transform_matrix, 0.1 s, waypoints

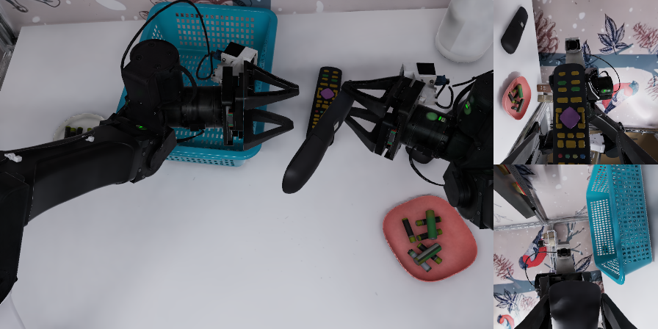R 389 -135 213, 50 86 -11, -13 -4 -99, 47. L 366 -42 229, 3 -100 -5, 5 -5 100, 71. Camera 10 -15 724, 47 4 -88, 3 -100 -3
right matrix: 0.855 -0.134 0.501 0.389 -0.510 -0.043 0.859 -0.135 -0.093 -0.990 -0.105 0.213; gripper: 0.047
left matrix: 0.998 0.048 0.032 0.366 0.035 -0.049 -0.998 -0.042 -0.046 0.998 -0.051 0.229; gripper: 0.071

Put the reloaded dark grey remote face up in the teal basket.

right matrix: 0.860 -0.022 0.509 0.390 -0.509 -0.005 0.860 -0.135 -0.016 -1.000 -0.016 0.243; gripper: 0.001
left matrix: 0.999 0.032 0.012 0.362 0.012 -0.011 -1.000 -0.040 -0.031 0.999 -0.011 0.236; gripper: 0.072
